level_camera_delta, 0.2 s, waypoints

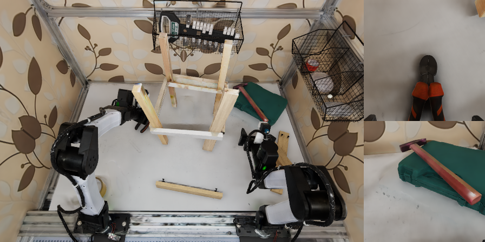R 316 772 454, 8 25 96, 99 4 -10, 93. L -184 800 576, 30 77 56, 88 1 -48, 74. Camera 873, 0 83 55, 100 0 0

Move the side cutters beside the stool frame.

L504497503501502499501
